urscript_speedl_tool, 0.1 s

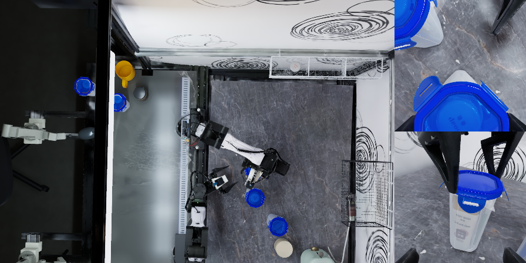R 135 1900 -167, 88 13 46, 47 -8 -88, 81. L 237 1864 -138, -16 94 -30, -89 0 46, 85. Camera 2016, -1 100 2, 100 1 0

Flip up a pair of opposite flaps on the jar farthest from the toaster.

speedl(in_tool([0.000, 0.000, 0.000, 0.00, 0.00, 0.00]), a=5) # right
rq_move(39) # right
speedl(in_tool([0.000, -0.006, -0.016, 0.02, 0.02, -0.01]), a=5) # left
rq_move(39) # left
